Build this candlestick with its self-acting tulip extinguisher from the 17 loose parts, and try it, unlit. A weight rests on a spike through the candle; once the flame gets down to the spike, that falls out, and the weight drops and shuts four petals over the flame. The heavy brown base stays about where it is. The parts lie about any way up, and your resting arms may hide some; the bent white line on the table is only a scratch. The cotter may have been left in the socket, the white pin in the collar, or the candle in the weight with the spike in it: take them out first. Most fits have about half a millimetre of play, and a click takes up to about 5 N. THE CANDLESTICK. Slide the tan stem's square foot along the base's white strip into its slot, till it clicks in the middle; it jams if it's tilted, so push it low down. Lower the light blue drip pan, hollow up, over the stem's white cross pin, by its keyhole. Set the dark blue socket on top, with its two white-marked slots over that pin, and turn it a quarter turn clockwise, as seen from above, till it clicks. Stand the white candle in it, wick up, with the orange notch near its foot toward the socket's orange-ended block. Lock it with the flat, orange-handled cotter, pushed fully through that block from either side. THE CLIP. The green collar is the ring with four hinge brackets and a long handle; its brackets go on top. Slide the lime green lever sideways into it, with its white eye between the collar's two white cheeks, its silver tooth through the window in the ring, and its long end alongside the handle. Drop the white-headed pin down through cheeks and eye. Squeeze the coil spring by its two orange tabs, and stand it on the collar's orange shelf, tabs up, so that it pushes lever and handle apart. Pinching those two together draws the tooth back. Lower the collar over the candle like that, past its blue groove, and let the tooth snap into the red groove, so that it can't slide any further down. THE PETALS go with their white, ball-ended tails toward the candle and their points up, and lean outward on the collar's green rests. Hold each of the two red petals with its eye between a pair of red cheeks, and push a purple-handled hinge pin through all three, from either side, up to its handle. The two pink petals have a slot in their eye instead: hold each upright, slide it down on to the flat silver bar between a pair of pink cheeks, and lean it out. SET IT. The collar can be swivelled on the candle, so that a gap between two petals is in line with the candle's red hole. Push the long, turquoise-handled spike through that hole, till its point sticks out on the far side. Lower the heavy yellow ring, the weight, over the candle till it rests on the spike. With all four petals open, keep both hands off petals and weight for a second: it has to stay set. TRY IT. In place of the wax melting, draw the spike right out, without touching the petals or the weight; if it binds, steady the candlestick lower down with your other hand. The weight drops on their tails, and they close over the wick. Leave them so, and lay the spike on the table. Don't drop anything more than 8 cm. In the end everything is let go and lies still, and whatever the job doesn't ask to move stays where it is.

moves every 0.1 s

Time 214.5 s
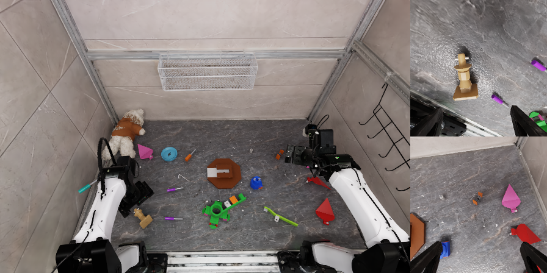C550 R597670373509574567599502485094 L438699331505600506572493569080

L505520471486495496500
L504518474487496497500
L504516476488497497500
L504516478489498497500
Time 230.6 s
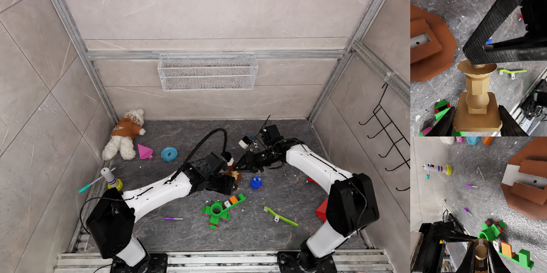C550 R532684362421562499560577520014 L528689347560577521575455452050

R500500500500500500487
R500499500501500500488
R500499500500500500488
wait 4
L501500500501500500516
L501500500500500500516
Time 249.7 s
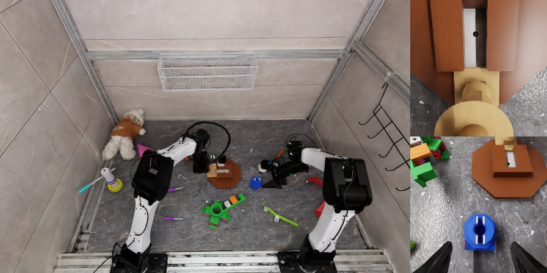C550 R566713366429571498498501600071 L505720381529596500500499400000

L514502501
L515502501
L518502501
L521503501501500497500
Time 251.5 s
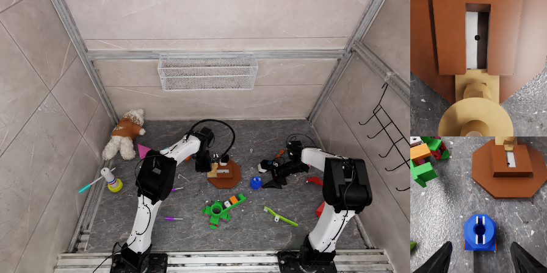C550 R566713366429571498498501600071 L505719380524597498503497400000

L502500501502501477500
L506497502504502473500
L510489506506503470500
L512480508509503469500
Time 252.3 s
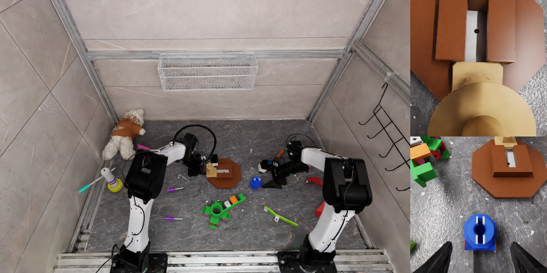C550 R566713366429571498498501600071 L503724380552585498504495400000

L511479503506502491500
L511479503506502491500
L511479503505502492500
L511481503504502493500
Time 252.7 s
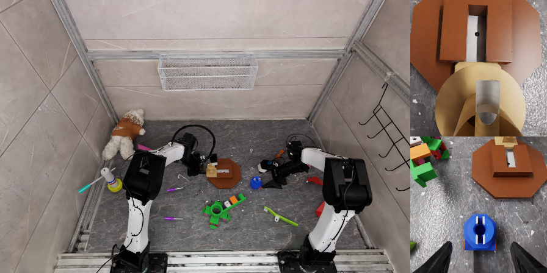C550 R566713366429571498498501600071 L503722380554584500504497400000

L511486503503502494500
L511491503503502495500
L511495503502502495500
L511495503502502495500
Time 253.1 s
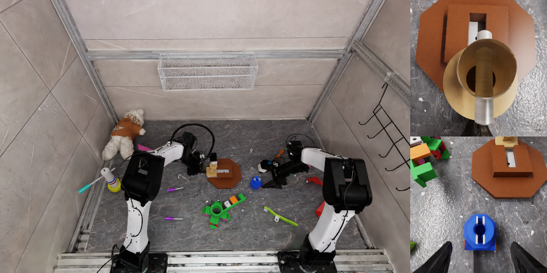C550 R566713366429571498498501600071 L503720380555584500503498400000

L511495503502502495500
L511496503502502496500
L511496503502502496500
L511496503502502496500
L509498503502502496500
L508499503502502496500
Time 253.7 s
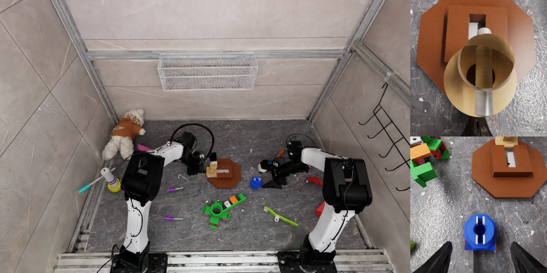C550 R566713366429571498498501600071 L503720380555583500503498400000

L506501503502502496500
L504503503502501497500
L503505503502501497500
L502506503502501498500
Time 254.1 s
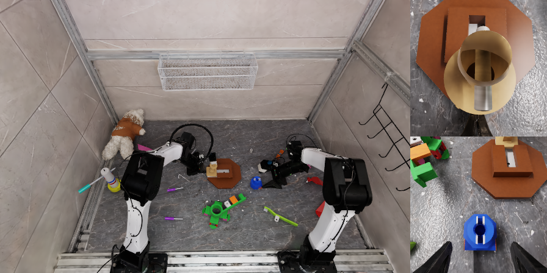C550 R566713366429571498498501600071 L503720380557582500502498400000

L501507503
L500509503
L499509502
L497510502
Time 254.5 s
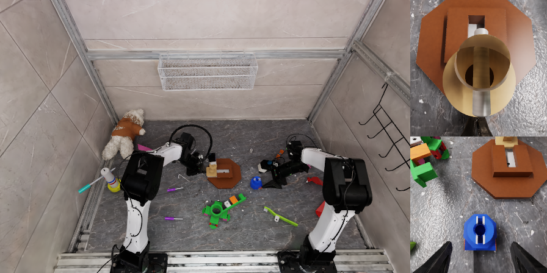C550 R566713366429571498498501600071 L503720380559581500501499400000

L495508502
L493507502
L491507501
L489508500
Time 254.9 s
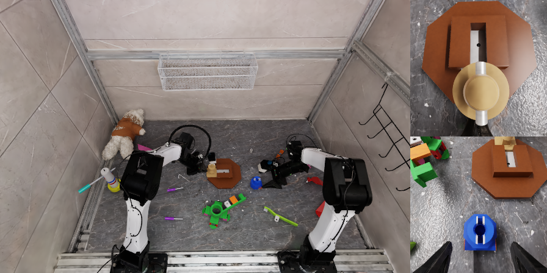C550 R566713366429571498498501600071 L504719381562578502500502400000

L484510498498498505500
L481511496497498506500
L482512495496498507500
L482512496496497507500
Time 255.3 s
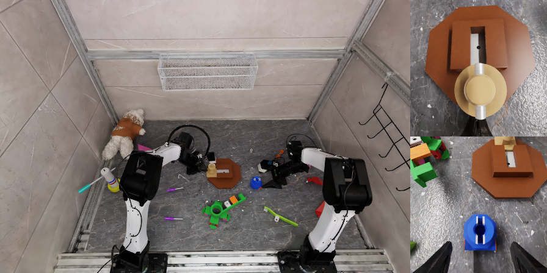C550 R566713366429571498498501600071 L504718382564577502498504400000

L483513495496497507500
L484513495495497508500
L484513495495497508500
L484514495495497508500
L485513496496497507500
L488512497497498506500
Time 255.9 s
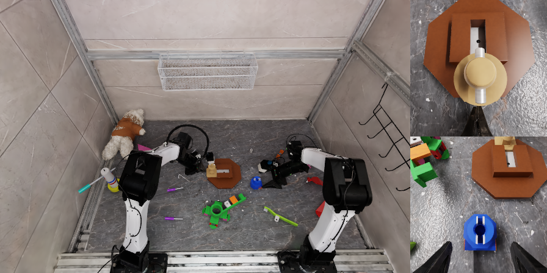C550 R566713366429571498498501600071 L502719381562579501500502400000

L492510497498499505500
L496508498499499504500
L498506498
L500504499
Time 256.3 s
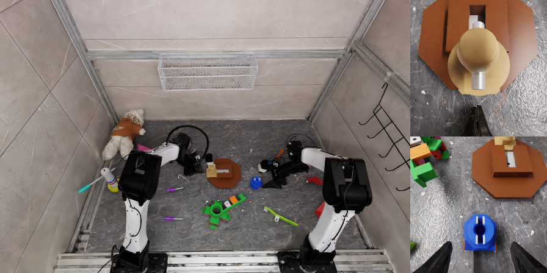C550 R566713366429571498498501600071 L500721381558581501501501400000

L501502500
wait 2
L503497501
L505493500
L505489500499500499500
L507486501
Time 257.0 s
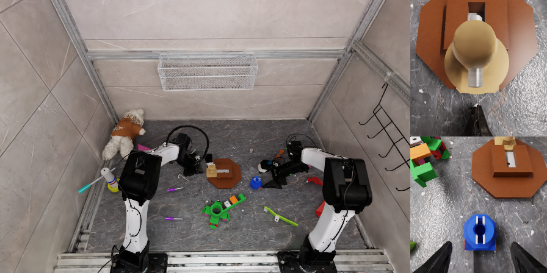C550 R566713366429571498498501600071 L499721380558582501501500400000

L510486502
L513486503
L513488502
L513490503
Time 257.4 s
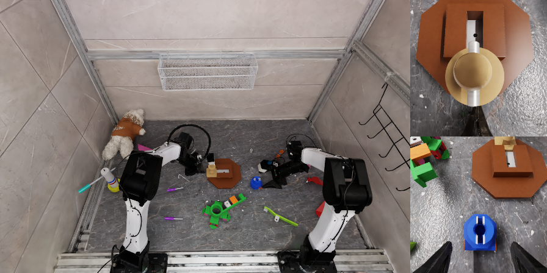C550 R566713366429571498498501600071 L502720380558582500501499400000

L513491504
L513491504
L510493504
L507494504
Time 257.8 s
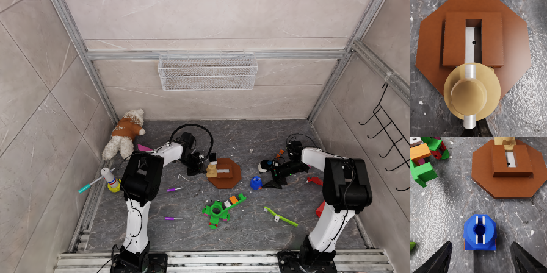C550 R566713366429571498498501600071 L504719380558581500501499400000

L505494505
L505494505
L505494505
L505494505
L504495504
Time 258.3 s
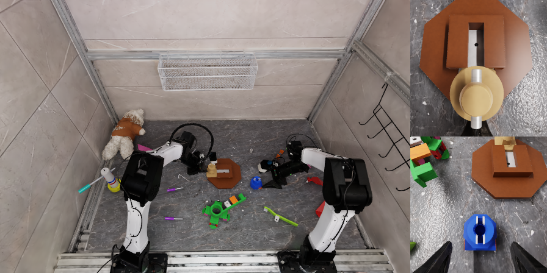C550 R566713366429571498498501600071 L504718381558581501501500400000

L503497502
L502499501
hold
hold
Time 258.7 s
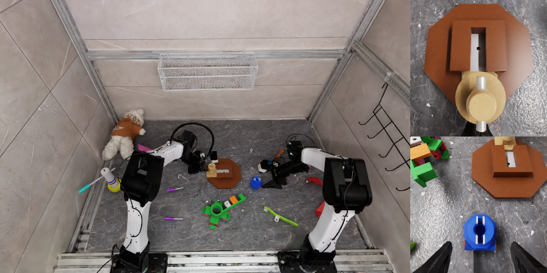C550 R566713366429571498498501600071 L505717381559581501501501400000

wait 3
L503502499
L505503499
L506503499
L507503500
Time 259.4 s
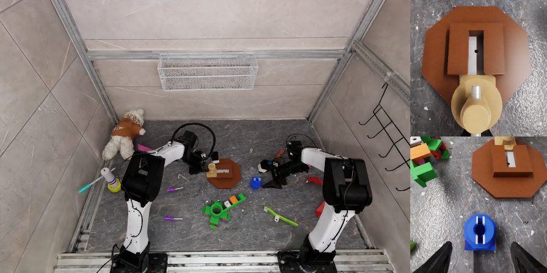C550 R566713366429571498498501600071 L506717380559581500501500400000

L508503501
L507504502
L509505501
L511505501
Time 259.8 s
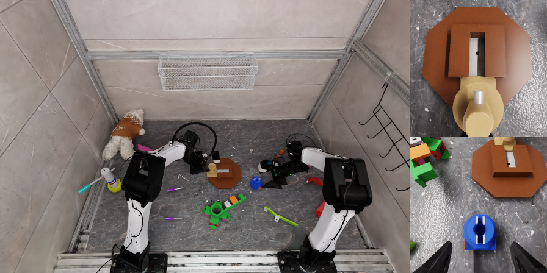C550 R566713366429571498498501600071 L507717381558582501502500400000

L513504501
L516504501
L519504501501502497500
L520504501502502497500
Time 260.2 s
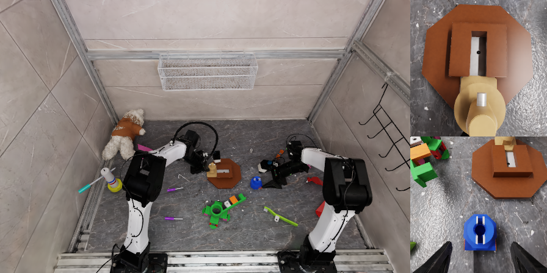C550 R566713366429571498498501600071 L507717381556583501504498400000

L523504501502503496500
L526504501502503495500
L527504501502504495500
L530504501503504494500
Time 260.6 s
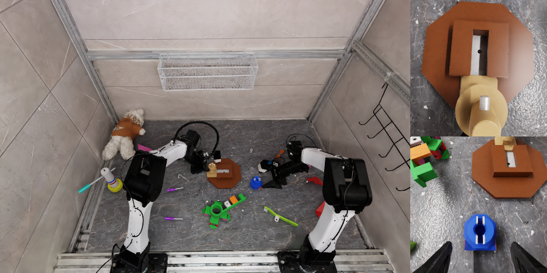C550 R566713366429571498498501600071 L507717381554584501506497400000

L500500500500500500500
hold
L502500499
L503500499
L499500500502502498500
L496500501503504496500
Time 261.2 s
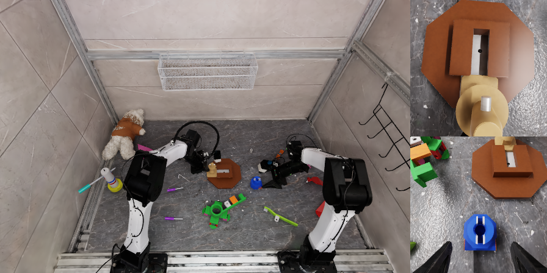C550 R566713366429571498498501600071 L507717381554584501506497400000

L494500500504504495514
L493499500504505494514
L496498499503504494529
L497494500503503495519
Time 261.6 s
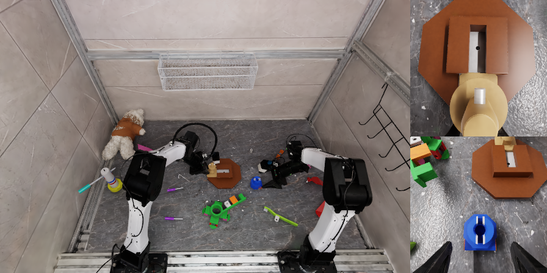C550 R566713366429571498498501600071 L506719381556583501502499400027

L498494500502502496510
L499495498501502497500
L498495499501501497500
L498495499501501497500
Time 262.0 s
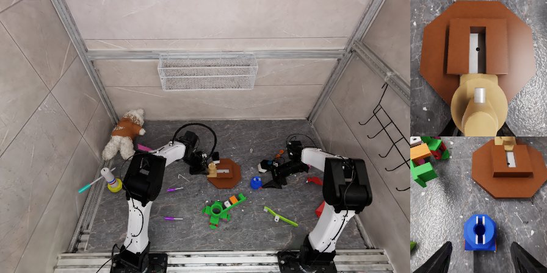C550 R566713366429571498498501600071 L506719381557582500501500400031

L498495499501501498518
L499494500501501498518
L500494500501501499510
L500495500
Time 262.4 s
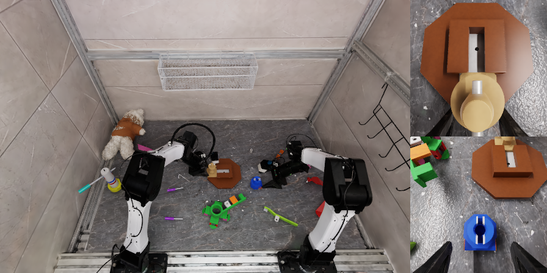C550 R566713366429571498498501600071 L506718381558581500500500400049

L500497500
hold
L501501499500500500516
L502501499500500500516
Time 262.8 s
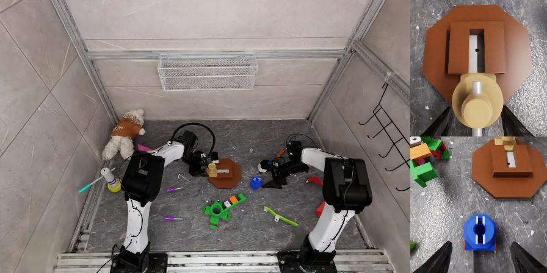C550 R566713366429571498498501600071 L506717381559581501500501400057

L503503499500500500511
L503504499
L504506499
L504508500
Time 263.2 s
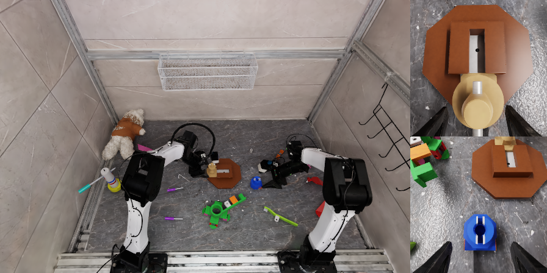C550 R566713366429571498498501600071 L506717381559581501500501400067

L503509500
L503510500
L503510499
L502509498
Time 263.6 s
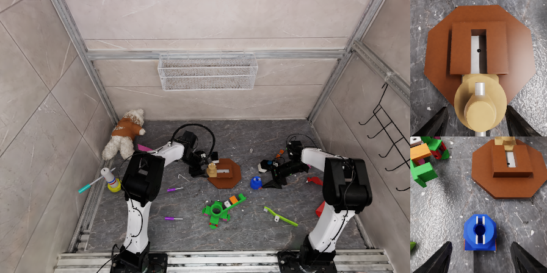C550 R566713366429571498498501600071 L506718381559581502500502400067

L502509498
L502509498
L502509498
L502508498
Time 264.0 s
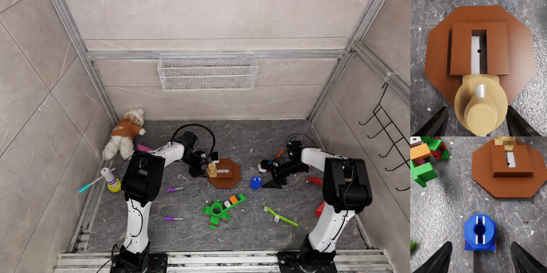C550 R566713366429571498498501600071 L506718382559581502500503400067

L501508498
L500508498
L499507499
L499504499
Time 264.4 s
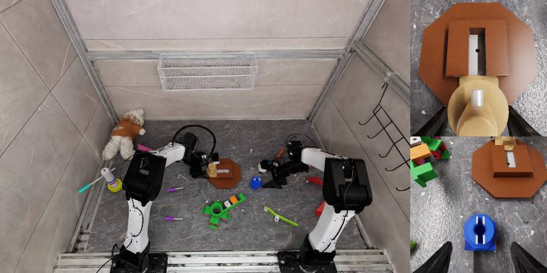C550 R566713366429571498498501600071 L507720381559581501501501400067

hold
hold
hold
L499501500500499501492
L499503501500499501492
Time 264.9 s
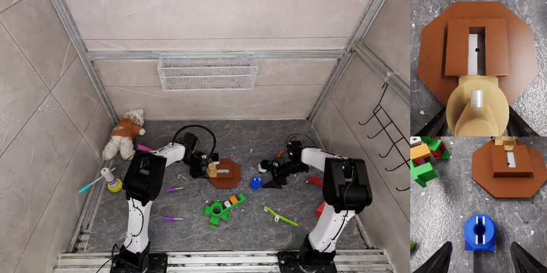C550 R566713366429571498498501600071 L507720381559581501501501400065

L499502501500499501473
L499501501500500501478
L499502501500500501488
L499502500
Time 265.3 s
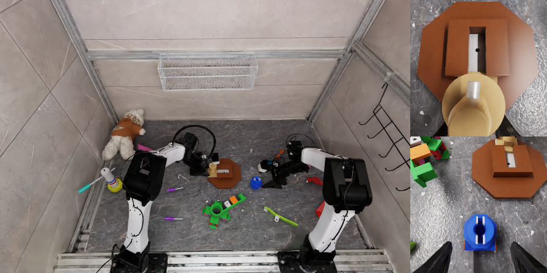C550 R566713366429571498498501600071 L507720381559581501501500400039

L499502501
L499502501
L499502501
L499502501
L499502501
L499501501
hold
